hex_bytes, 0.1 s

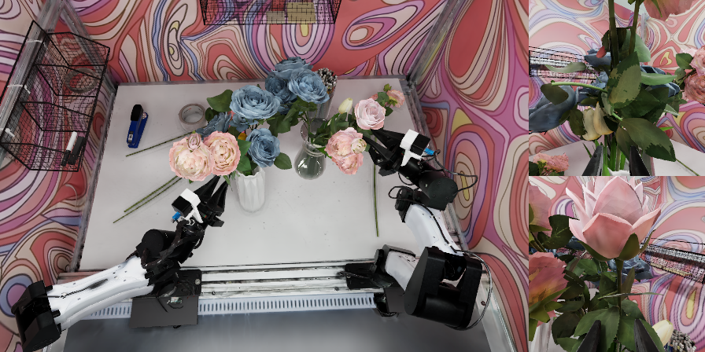R 241 619 424, -80 -28 52, 59 -22 78, 27. L -100 665 325, 53 -39 76, 81 -3 -58, 21. Camera 964, 0 89 46, 100 0 0

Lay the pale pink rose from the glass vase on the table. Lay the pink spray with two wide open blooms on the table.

800800800800800800B398107FF801800800800C7D
